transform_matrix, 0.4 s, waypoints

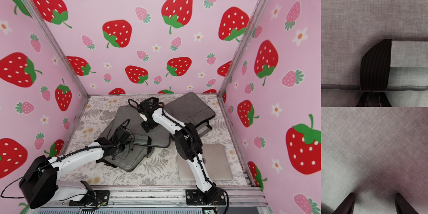R 385 -1 78, 18 18 -97, 63 -78 -3, 61. L 265 151 60, 45 -3 -89, -7 -100 0, 13. Camera -92 -88 879, 63 1 -78, 0 -100 -2
right matrix: 0.758 0.628 0.178 0.385 0.603 -0.778 0.176 -0.001 0.249 -0.026 -0.968 0.078; gripper: 0.061
left matrix: 0.893 -0.069 0.445 0.265 -0.062 -0.998 -0.030 0.151 0.446 -0.001 -0.895 0.060; gripper: 0.013

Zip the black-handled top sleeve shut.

right matrix: 0.776 0.614 0.144 0.381 0.606 -0.789 0.102 -0.014 0.176 0.008 -0.984 0.066; gripper: 0.062
left matrix: 0.900 -0.029 0.436 0.261 -0.043 -0.999 0.022 0.187 0.435 -0.039 -0.900 0.062; gripper: 0.008
